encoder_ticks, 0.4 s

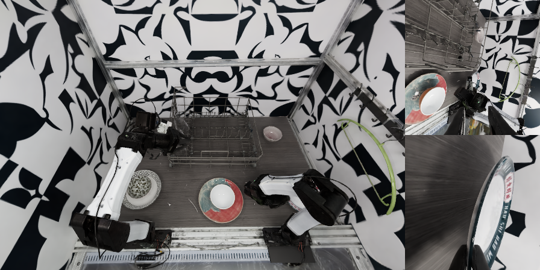R joints 40 92 33 -66 48 43, 155 -340 52, 17 -82 -54, 11 -53 84, 4. L joints -9 77 83 -54 45 -51, 298 129 320, 32 -79 -53, 20 -49 85, 26. Camera -120 67 885, 63 -1 -78, -2 -100 0
2499,3092,2421,1298,2596,2542,4,1947,2921,2995,1435,2556,1472,26

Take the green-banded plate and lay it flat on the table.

2491,3184,2391,1377,2593,2571,0,1947,2921,2995,1437,2559,1472,26
